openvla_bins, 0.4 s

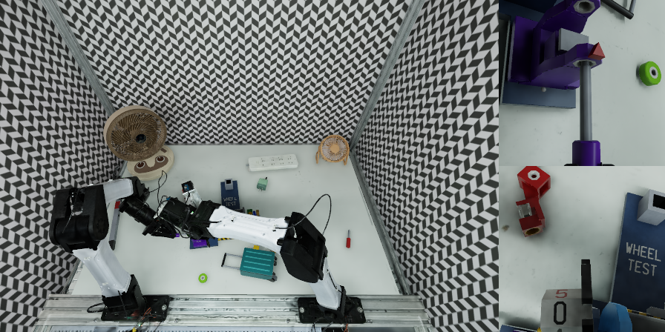R -159 150 790, -11 -7 99, 92 -37 7, 5. L -276 244 828, 71 64 29, 10 32 -94, 12. Camera 871, -1 -64 -77

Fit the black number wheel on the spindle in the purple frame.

111 155 103 152 117 157 0 128 128 128 128 128 128 0
